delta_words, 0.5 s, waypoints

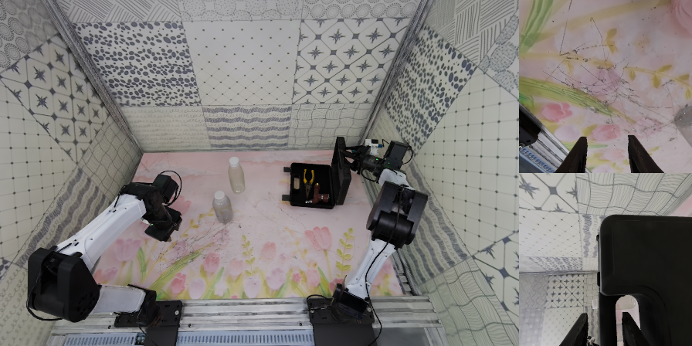R 319 658 640, -72 17 67, 18 98 -5, 29. L -311 747 345, 1 100 1, 42 -1 91, 36. Camera 879, -1 77 63, 100 1 0

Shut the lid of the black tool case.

R down 4 tipnear 1 close 21 L right 0 tipaway 0 open 1
